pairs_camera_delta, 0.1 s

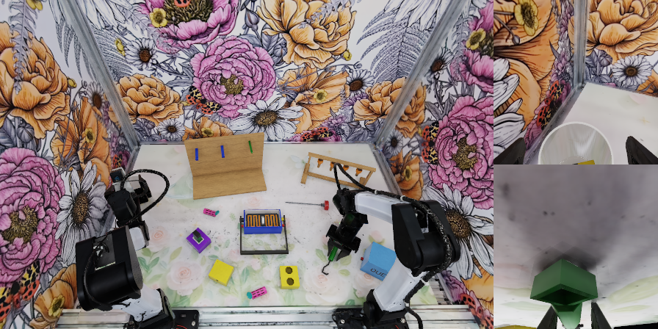R 297 307 874, -21 85 48, 83 42 -37, 27. L -406 60 876, -39 -60 70, 92 -30 26, 81. Camera 880, 0 -65 -76

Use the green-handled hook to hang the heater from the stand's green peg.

R: position x=-2 y=+0 z=+2 rotation rx=+0.6 ry=-0.6 rz=-0.3 grip=-16 | L: position x=+0 y=+0 z=+0 rotation rx=-0.1 ry=+0.0 rz=-0.1 grip=-1
